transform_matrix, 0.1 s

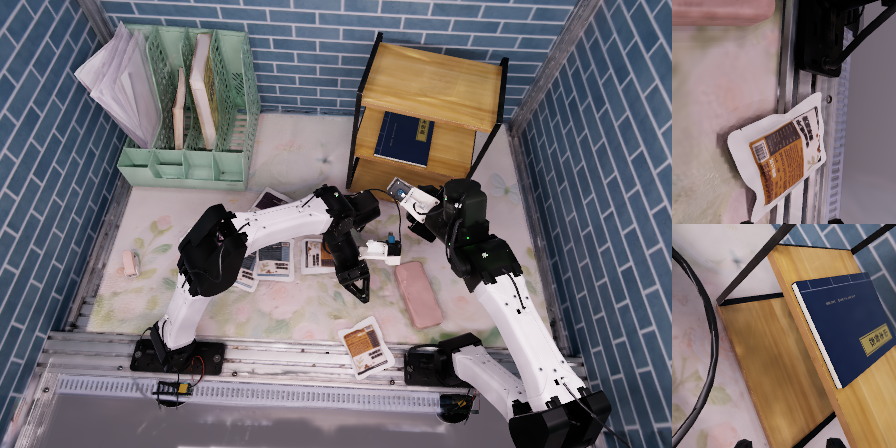R 297 -198 258, 80 30 -52, 59 -53 61, 31. L 136 -101 108, -59 -42 -68, -73 -8 68, 31. Camera -164 -33 959, 48 0 -87, 4 -100 3
right matrix: 0.094 0.592 0.801 0.297 0.794 -0.530 0.299 -0.198 0.601 0.607 -0.519 0.258; gripper: 0.031
left matrix: 0.346 -0.726 -0.594 0.136 -0.902 -0.083 -0.425 -0.101 0.259 0.683 -0.683 0.108; gripper: 0.031

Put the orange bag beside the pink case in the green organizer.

right matrix: 0.096 0.592 0.800 0.297 0.792 -0.532 0.299 -0.198 0.602 0.606 -0.520 0.258; gripper: 0.032
left matrix: 0.318 -0.699 -0.641 0.133 -0.926 -0.084 -0.367 -0.088 0.203 0.711 -0.674 0.103; gripper: 0.030
